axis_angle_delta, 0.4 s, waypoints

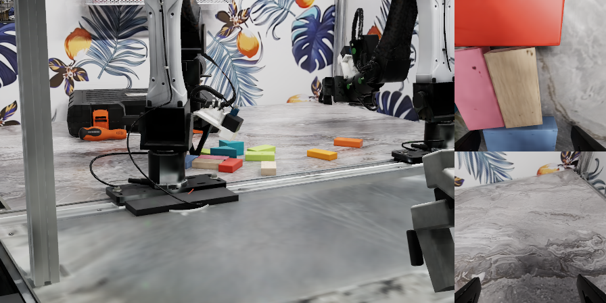R 396 -333 67, 90 -13 -42, -18 -98 -10, 91. L 180 188 21, -1 0 -100, -69 73 1, 85. Camera -1104 759 360, 87 -45 -23, -46 -89 0

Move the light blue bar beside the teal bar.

left position: 0.4 -0.2 0.0; rotation: -0.38 -0.92 0.00 0.9; gripper: 8.5
